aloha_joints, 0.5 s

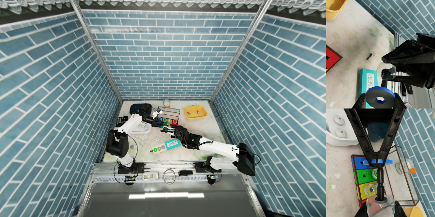R joints 58 74 48 -2 24 -38, 263 -6 203, 76 46 -45, 63 -37 69, 31. L joints -17 96 75 -49 67 25, 282 56 215, -15 -92 -37, -75 -14 64, 33. Camera -107 61 891, 63 -1 -77, -1 -100 1
[-0.294, 1.682, 1.300, -0.849, 1.175, 0.435, 0.36, 1.019, 1.300, 0.831, -0.043, 0.420, -0.655, 0.33]

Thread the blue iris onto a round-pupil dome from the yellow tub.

[-0.303, 1.676, 1.298, -0.818, 1.179, 0.409, 0.25, 1.019, 1.300, 0.831, -0.043, 0.420, -0.654, 0.21]
